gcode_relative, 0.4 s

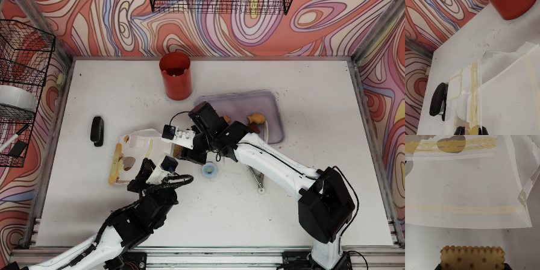R 319 100 114, 6 64 -77, 99 -14 -4, 44. L 274 197 140, 92 20 -32, -7 -74 -67, 12. Camera 34 34 906, 39 0 -92, 0 -100 0

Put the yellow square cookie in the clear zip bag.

T1 G91 G1 X-3.0 Y42.1 Z-30.5 A-0.3 B0.3 C0.1 S40.9
T2 G91 G1 X-0.2 Y-0.3 Z-0.4 A0.2 B0.2 C-0.1 S0.0
